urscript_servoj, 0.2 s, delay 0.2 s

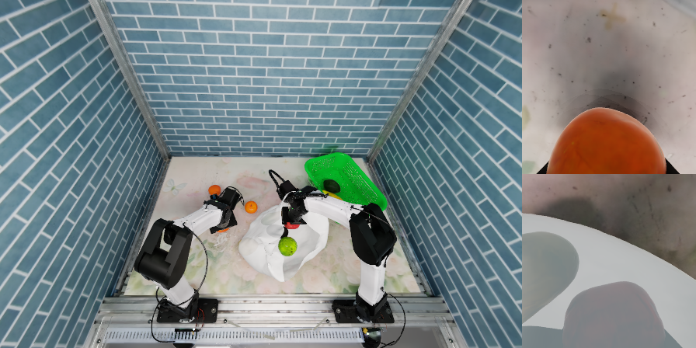R joints 37 114 82 -51 6 35, 330 -82 39, 16 0 -99, 1 -100 0, 57. L joints -22 95 55 -36 -14 -44, 316 221 34, 30 15 -94, 40 -92 -1, 65. Camera -111 74 889, 64 -2 -77, 0 -100 2
servoj([0.6375, 1.9867, 1.4315, -0.8849, 0.1013, 0.6156]) # right
rq_move(100) # right
servoj([-0.3819, 1.6648, 0.9553, -0.6297, -0.2485, -0.7657]) # left
rq_move(78) # left

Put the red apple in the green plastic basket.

servoj([0.6232, 1.9546, 1.5025, -0.9846, 0.0983, 0.5970]) # right
rq_move(211) # right
servoj([-0.3512, 1.6484, 1.0396, -0.7217, -0.2350, -0.7351]) # left
rq_move(189) # left
